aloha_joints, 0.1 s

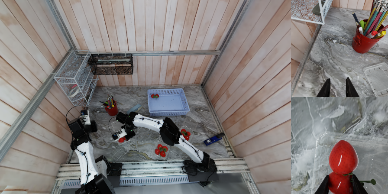R joints 62 146 128 -61 -18 -58, 202 188 26, -21 29 -93, 85 52 -3, 35. L joints 33 47 32 -23 19 13, 261 408 172, 80 13 -59, 16 -99 0, 26. Camera -125 51 900, 63 -2 -78, -3 -100 -1
[0.571, 0.820, 0.555, -0.397, 0.336, 0.234, 0.27, 1.089, 2.552, 2.231, -1.070, -0.321, -1.014, 0.38]

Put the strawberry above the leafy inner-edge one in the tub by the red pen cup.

[0.571, 0.820, 0.555, -0.397, 0.336, 0.234, 0.26, 1.089, 2.526, 2.218, -1.048, -0.314, -1.006, 0.34]
